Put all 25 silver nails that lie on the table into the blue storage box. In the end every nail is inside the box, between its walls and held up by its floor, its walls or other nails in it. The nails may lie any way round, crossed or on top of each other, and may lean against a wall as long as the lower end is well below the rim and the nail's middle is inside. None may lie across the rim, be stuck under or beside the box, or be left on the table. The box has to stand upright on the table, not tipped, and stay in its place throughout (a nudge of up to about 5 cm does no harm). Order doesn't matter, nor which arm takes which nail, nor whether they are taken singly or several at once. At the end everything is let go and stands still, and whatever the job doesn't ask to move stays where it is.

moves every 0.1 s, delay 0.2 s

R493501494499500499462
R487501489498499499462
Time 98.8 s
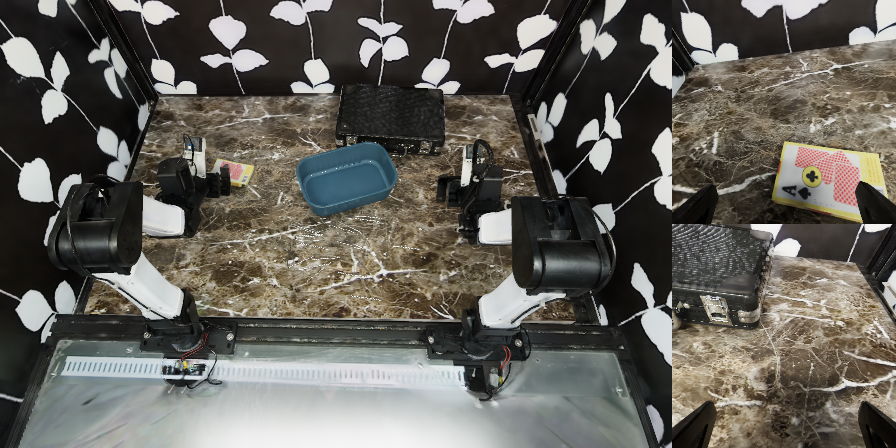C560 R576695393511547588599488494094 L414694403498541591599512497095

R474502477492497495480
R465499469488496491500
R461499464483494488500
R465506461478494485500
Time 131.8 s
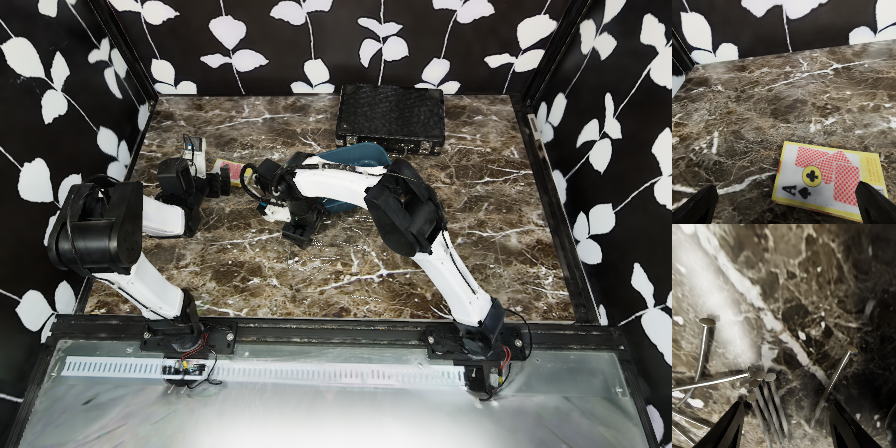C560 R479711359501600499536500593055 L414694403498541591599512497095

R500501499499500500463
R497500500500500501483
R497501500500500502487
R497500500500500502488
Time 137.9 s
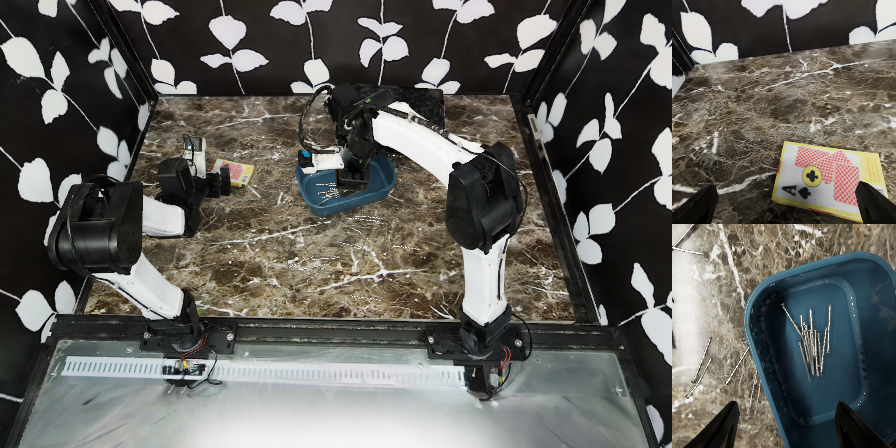C560 R502683377480597509498490599063 L414694403498541591599512497095

R521541462496516487500
R512543482501515493500
R502535500506511498500
R496528509507508501500
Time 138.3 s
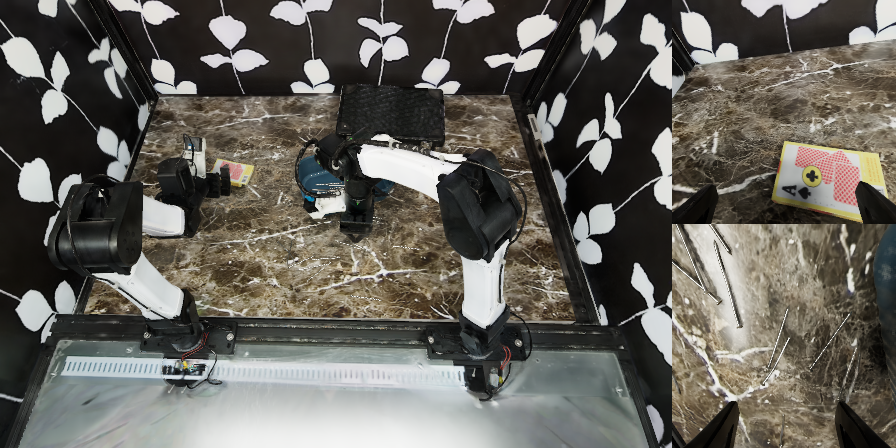C560 R510698356502600493511507599063 L414694403498541591599512497095

R494522510506505501500
R496522507504503501500
R499519504
R500516502
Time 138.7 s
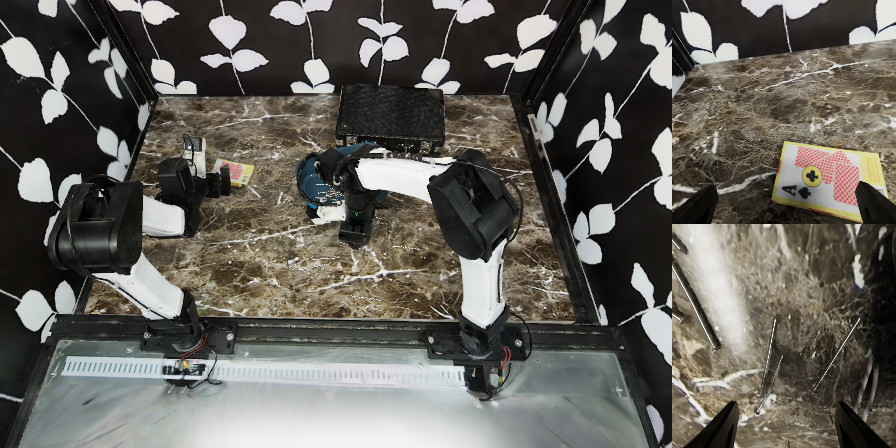C560 R510706357502600497519503598063 L414694403498541591599512497095

R500513502
R501512501
R502510500
R503509499
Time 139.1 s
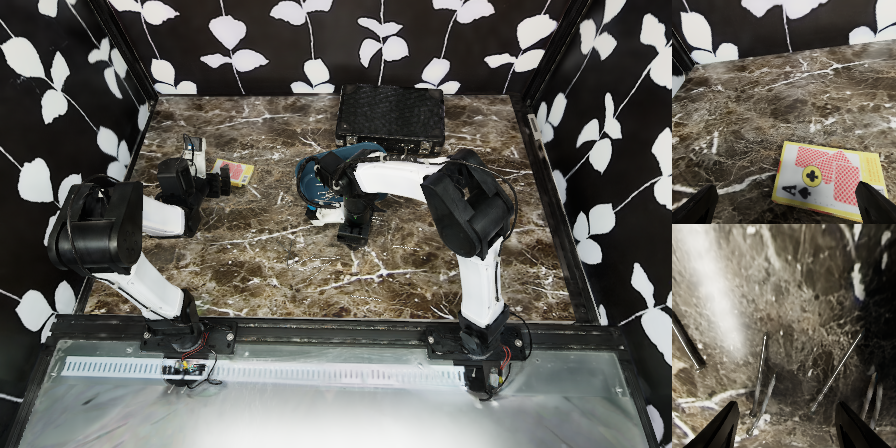C560 R509709358501600498520501598063 L414694403498541591599512497095

R503507499
R504507498
R504507498
R504507498
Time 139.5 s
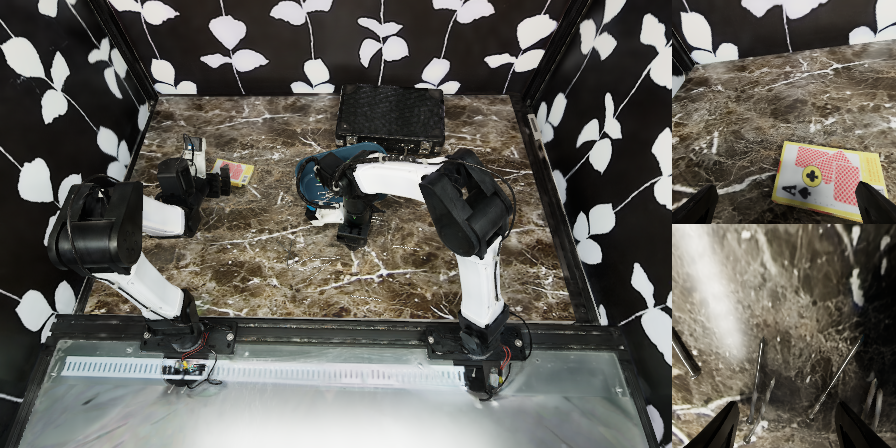C560 R508710359501600499520501598063 L414694403498541591599512497095

R503505498
R501503500
hold
hold
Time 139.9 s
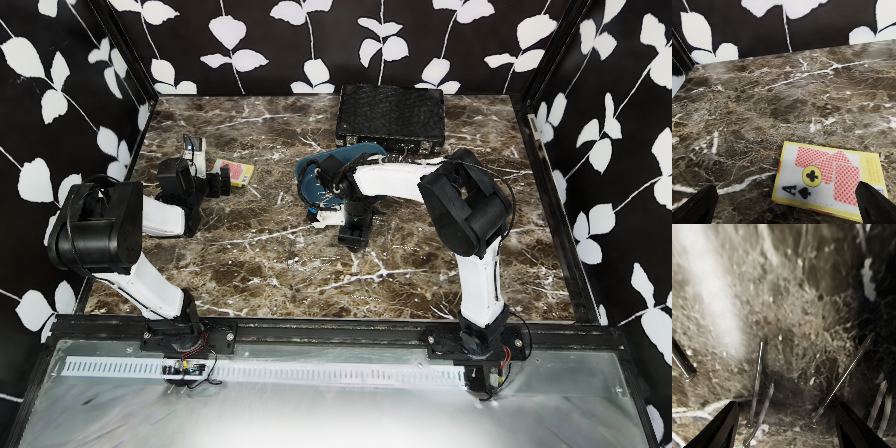C560 R509711358502600498520501598063 L414694403498541591599512497095

R500501500500500499460
R500501500500500500460
R501501498499500500460
R501501497498500500476
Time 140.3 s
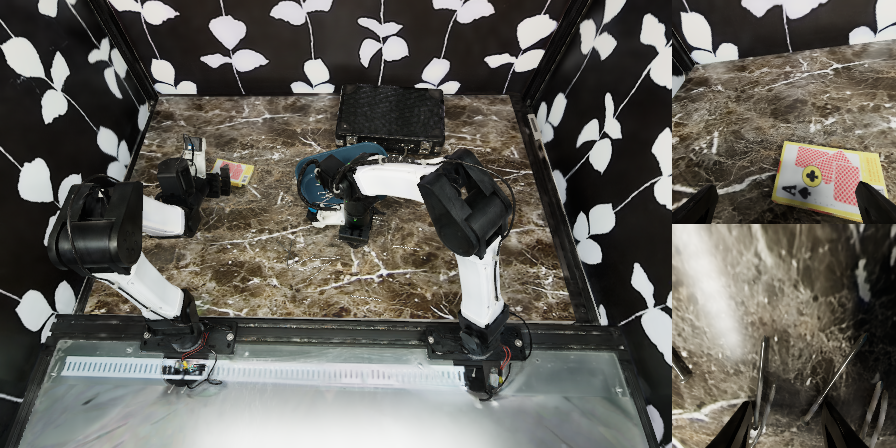C560 R509711359502600500520500598034 L414694403498541591599512497095

R501501497498500500488
R501501497498500499493
R501501497499500499494
R501501498499500499494
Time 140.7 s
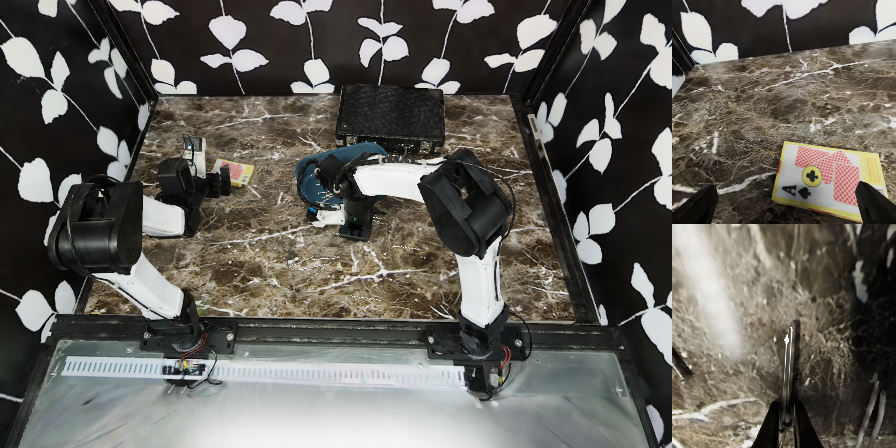C560 R509711359502600500520500598007 L414694403498541591599512497095

R501495497
R502488496
R503468493499498499494
R503448492499496500494
R501428505501494502494
R498414520504492505494
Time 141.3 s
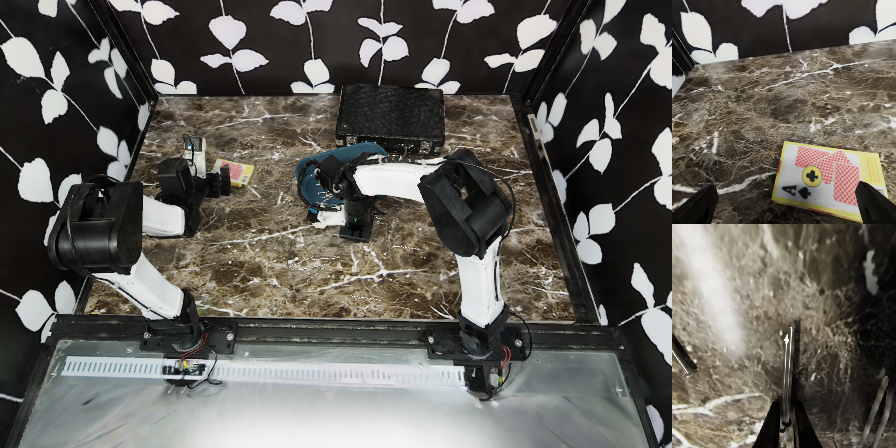C560 R510710357504600497520502598006 L414694403498541591599512497095

R499425544508490508494
R504444561510488508494
R508469572512487506494
R503489577513485505494
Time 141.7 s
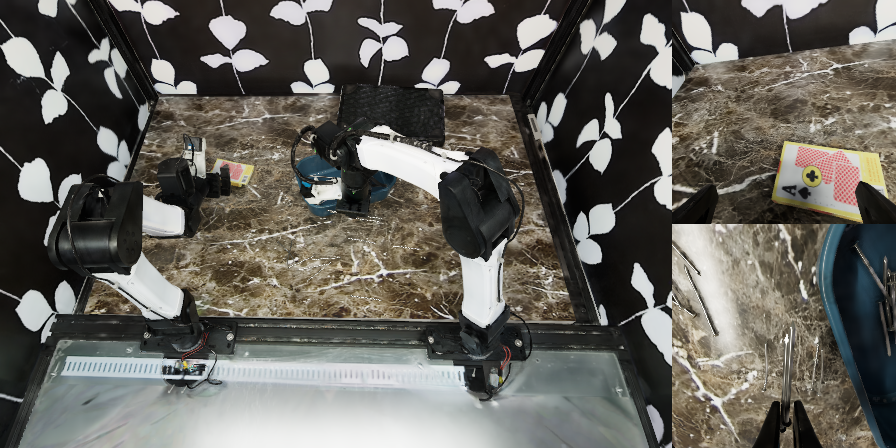C560 R508689366499600504514497599006 L414694403498541591599512497095

R499516566506485501494
R496530558502486498494
R494535538496488496494
R496535521492490494494
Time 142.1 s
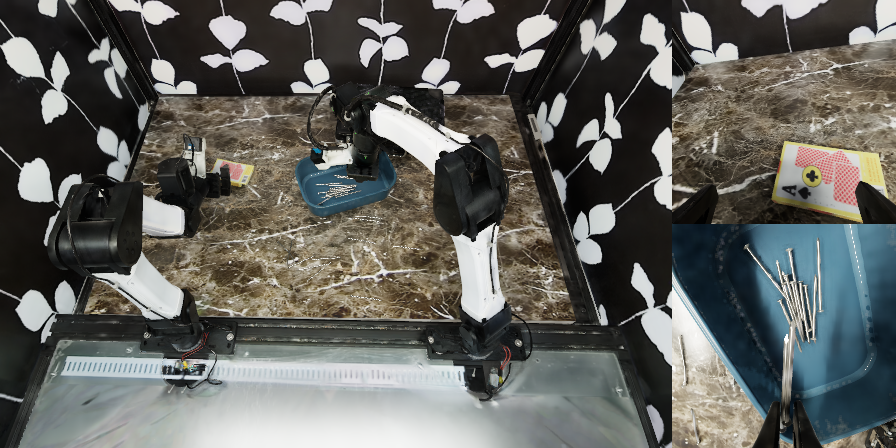C560 R511690389495599510507490599006 L414694403498541591599512497095

R499524507491492495494
R501515501493495496494
R502505499496497498494
R501499499498498500494
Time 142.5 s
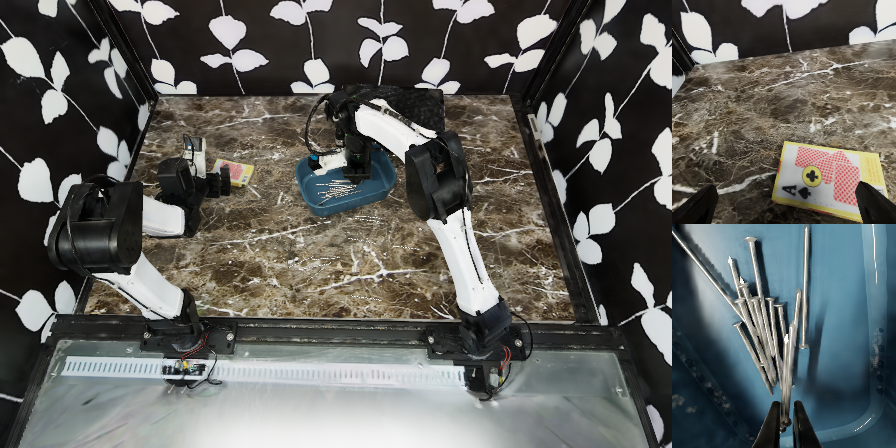C560 R510705397501600502498498600006 L414694403498541591599512497095

R500494502
R499493503
R499493503
R499493503
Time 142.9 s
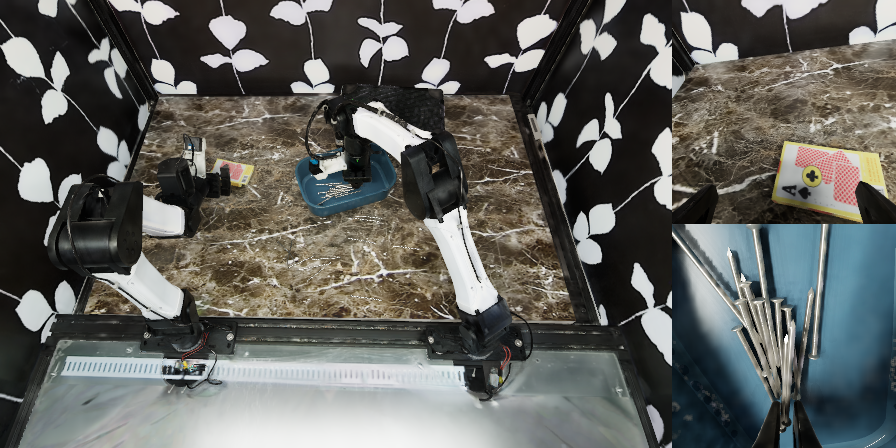C560 R510707396503600499497501600006 L414694403498541591599512497095

R499493503
R499493503
R500494502
R500496500
R500498499
hold
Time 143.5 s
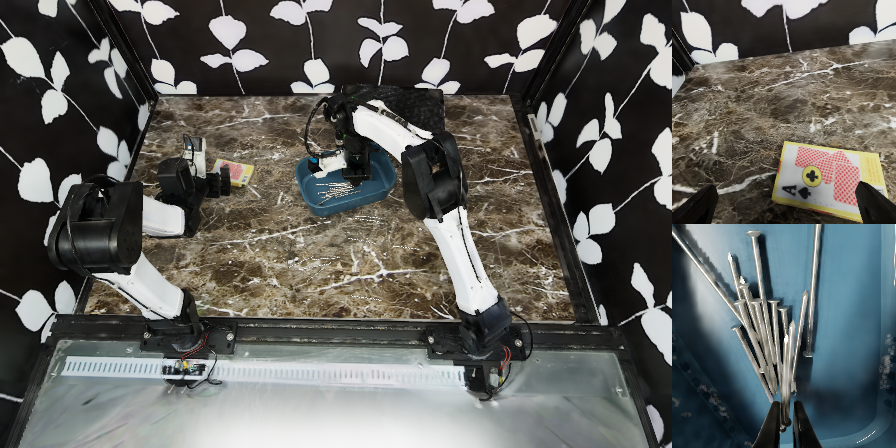C560 R510706397502600500496500600006 L414694403498541591599512497095

R499498500
hold
hold
R500498501500500500540
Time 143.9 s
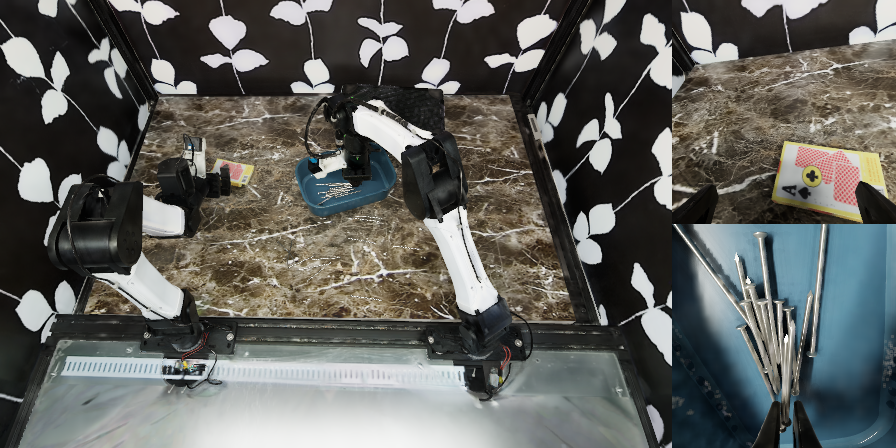C560 R510706396502600499495501600006 L414694403498541591599512497095

R500497501500500500540
R500491501502500501540
R500488499502500502540
R500475499507502507535
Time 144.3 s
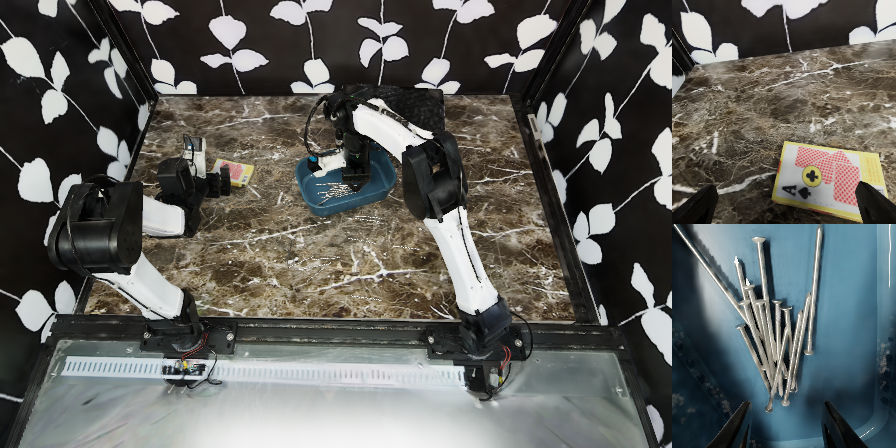C560 R509705397501600500495500600047 L414694403498541591599512497095

R500460499513503511516
R500437499520506519500
R497419504527509527500
R501426492522511527500
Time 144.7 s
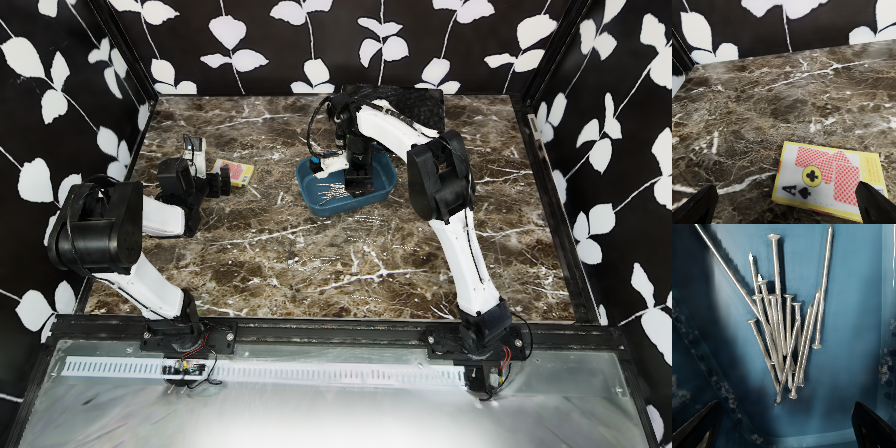C560 R511702394498600502496498600085 L414694403498541591599512497095

R505442479514512524500
R513479459499512517500
R519507443487512512500
R519530442484511511500
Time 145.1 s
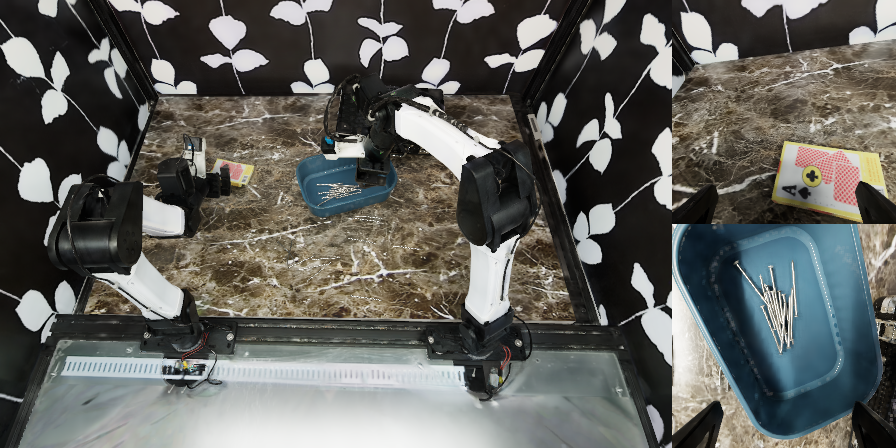C560 R514681387478595521508481598085 L414694403498541591599512497095

R516538447486511511500
R506543464494510513500
R496544480500510515500
R488536498505508515500
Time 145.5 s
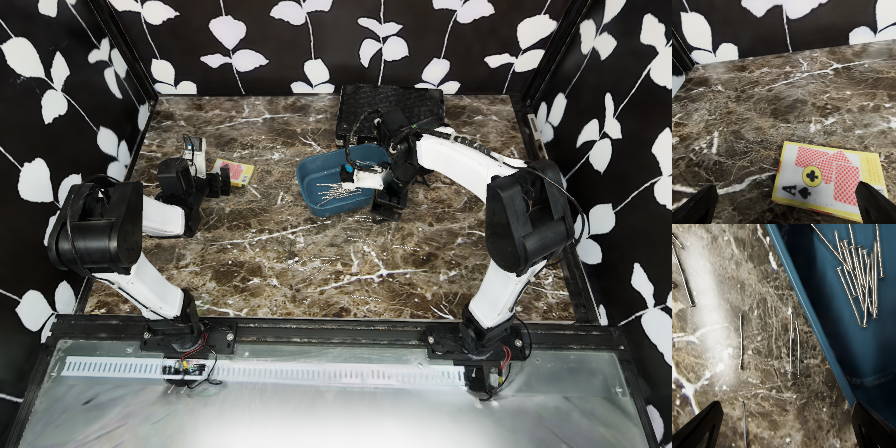C560 R522693367473596505519501598085 L414694403498541591599512497095

R485527509507507514500
R484515516509506511500
R486514514507504509500
R490514509504503506500
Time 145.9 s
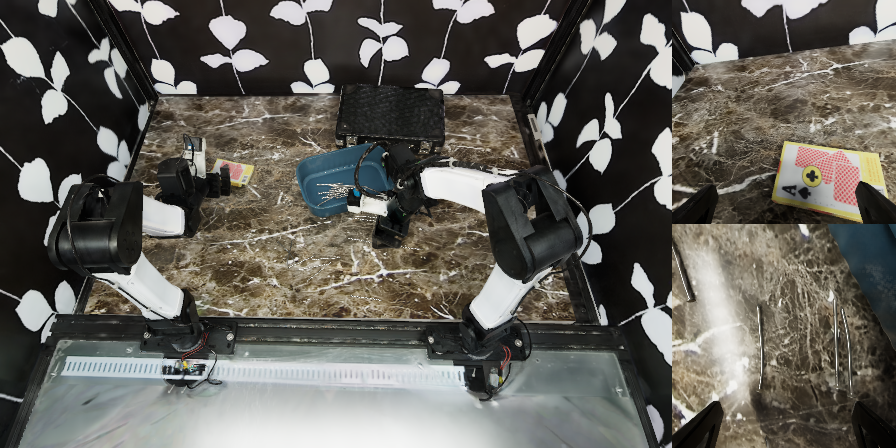C560 R522706361465594505525505597085 L414694403498541591599512497095

R493513506502502504500
R494510504502502503500
R496508502502502503500
R497507501501502502500
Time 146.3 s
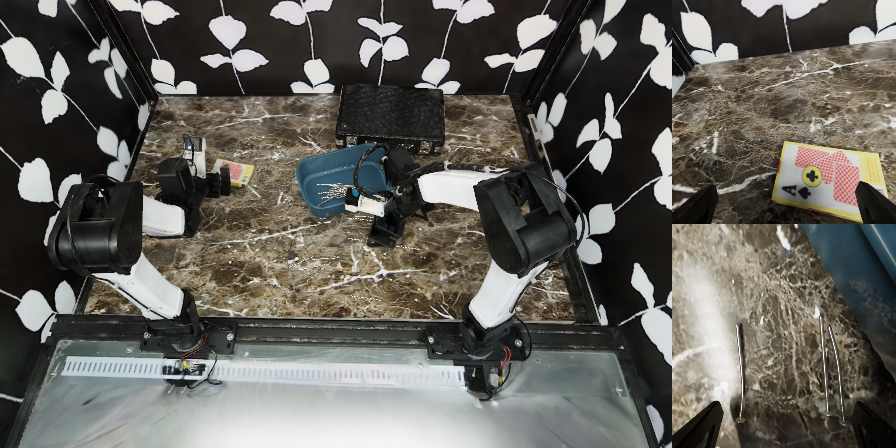C560 R520709364462592509527502596085 L414694403498541591599512497095

R498507499
R498505499
R498504499
R498504499
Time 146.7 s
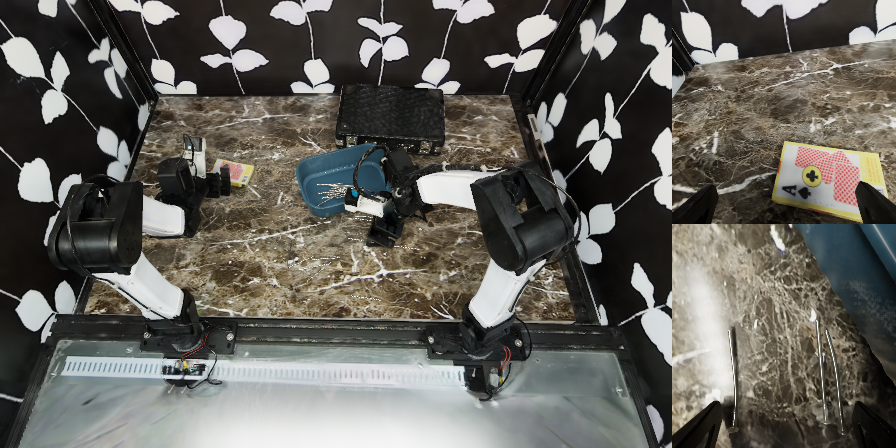C560 R520711364461592510527502596085 L414694403498541591599512497095

R499504498
R499504498
R500504497
R501504496
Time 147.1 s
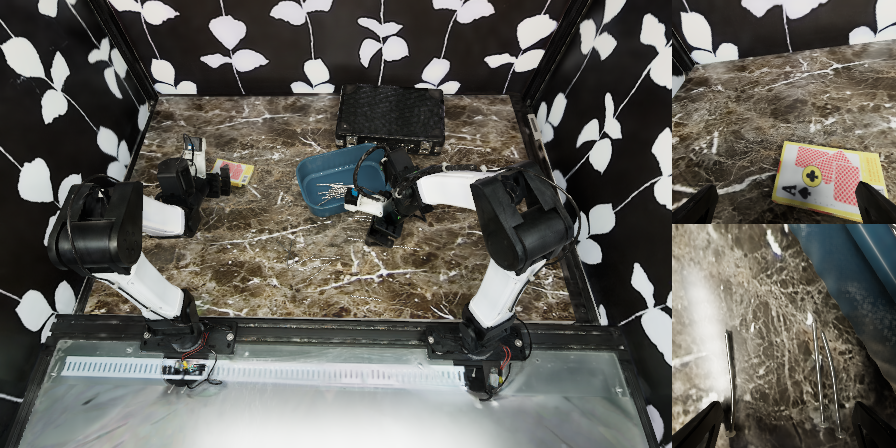C560 R519711365460591511528501596085 L414694403498541591599512497095

R502503495
R502503495
R502503495
R502503495
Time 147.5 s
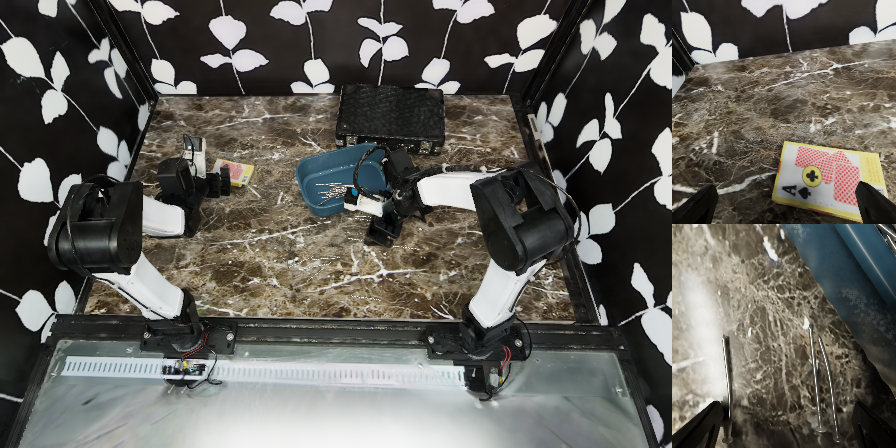C560 R519711366459590512529500596085 L414694403498541591599512497095

R502503495
R502503495
R502502495498500499460
R502501495498500499460
R503501494498500499460
R503501494498499499460
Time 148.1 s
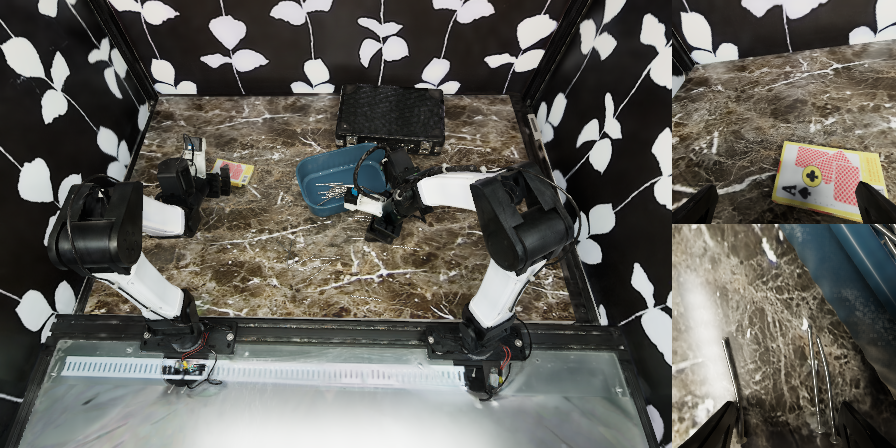C560 R519711366459590513529500596057 L414694403498541591599512497095

R503501494498499498463
R503501495498499498484
R503501495498499498491
R503501496498500498491
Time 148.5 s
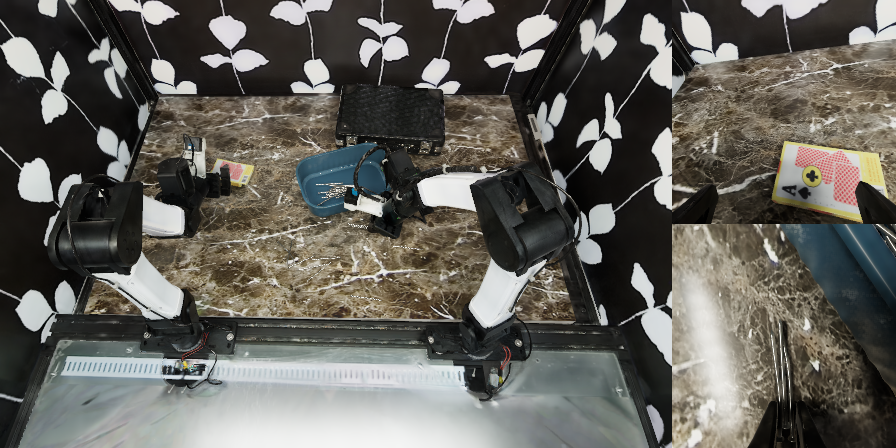C560 R518711365458590512529500596010 L414694403498541591599512497095

R503501497499500498492
R502500497
R503495497
R504489497499499498492
R507469498500496496492
R508450502503493495492
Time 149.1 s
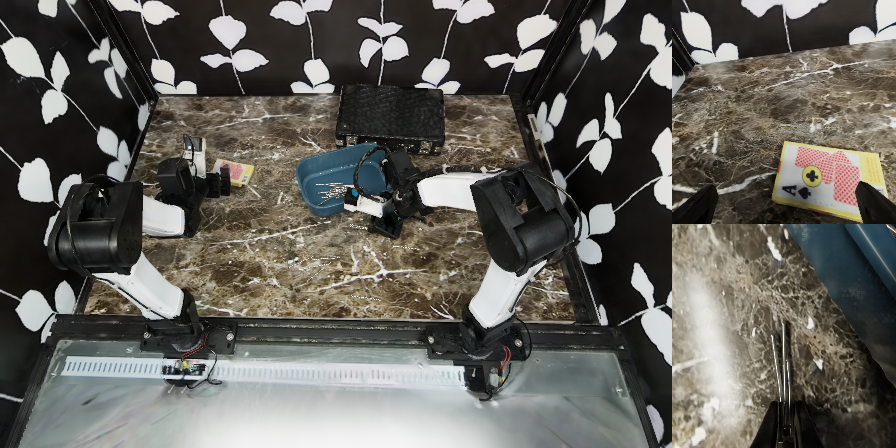C560 R519711364459590511529502596008 L414694403498541591599512497095

R503430511507488496493
R498417520510484497493
R486429533513482498493
R476447541514481498493
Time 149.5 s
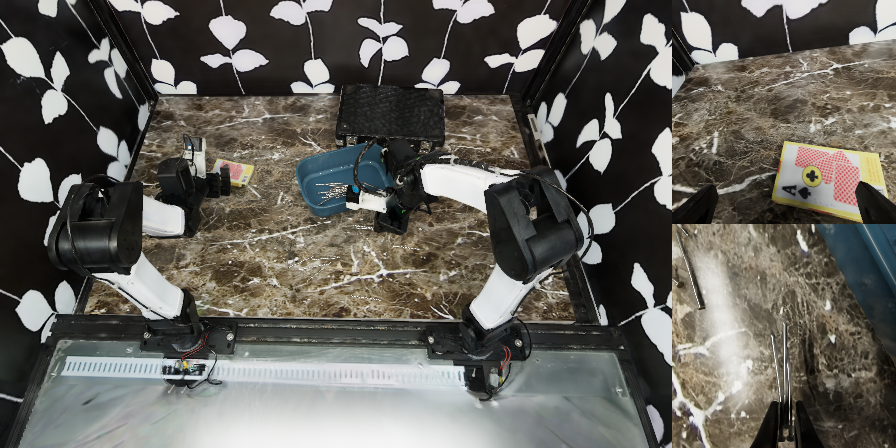C560 R521699362465594503522505597008 L414694403498541591599512497095

R462480553514479497493
R451503563514477495493
R451522565512477495493
R454528563511478495493
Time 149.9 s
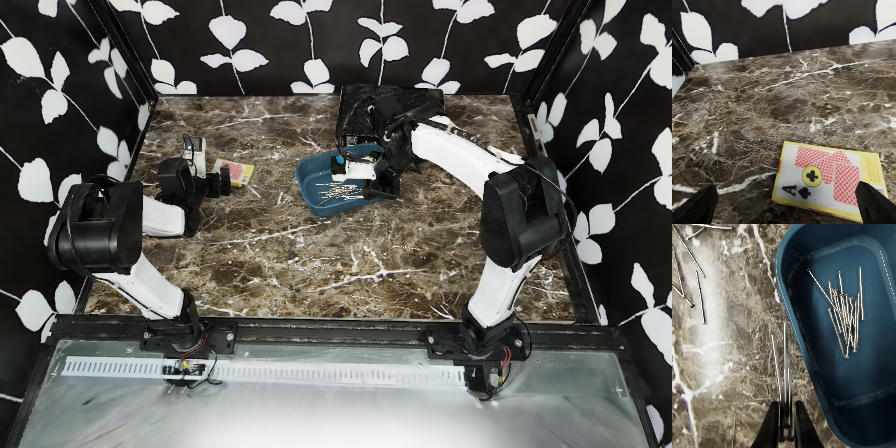C560 R513685374467594505503496600008 L414694403498541591599512497095

R469529547506481494493
R481529533501484493493
R491522519499489494493
R495517513499492496493
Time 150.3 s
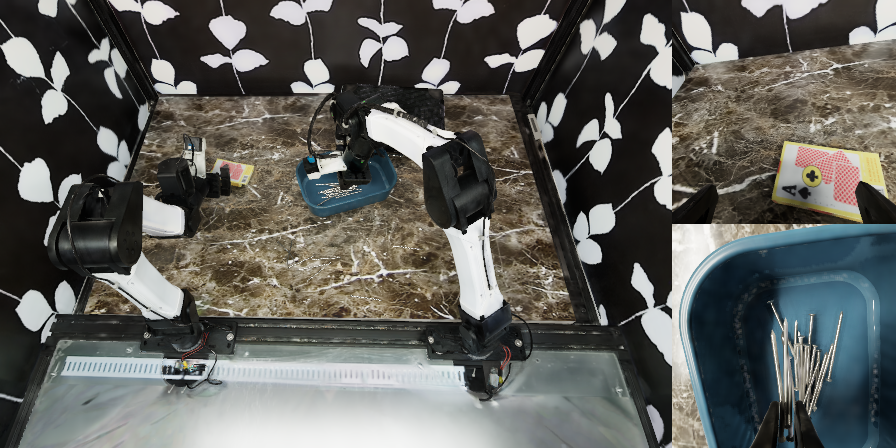C560 R501698389476597499481496598008 L414694403498541591599512497095

R497509510501495499493
R495504511503497501493
R494499513505498503493
R493499514505499503493
